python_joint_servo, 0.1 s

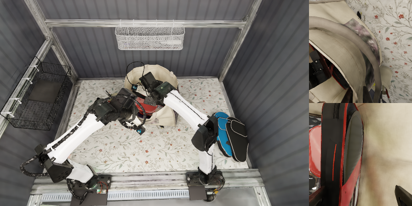R joints 40 111 113 -56 22 -42, 416 -29 251, 66 7 -75, 73 -29 62, 94. L joints -46 83 93 -66 -7 100, 259 65 277, 46 -31 -83, -45 73 -52, 12. Camera -161 -16 970, 57 -3 -82, -3 -100 1
right.servo_j([0.706, 1.937, 1.979, -0.970, 0.391, -0.725])
right.gripper.move(0.094)
left.servo_j([-0.808, 1.454, 1.623, -1.158, -0.123, 1.753])
left.gripper.move(0.012)

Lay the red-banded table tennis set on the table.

right.servo_j([0.691, 1.948, 1.962, -0.948, 0.388, -0.752])
right.gripper.move(0.093)
left.servo_j([-0.813, 1.435, 1.612, -1.167, -0.101, 1.762])
left.gripper.move(0.000)
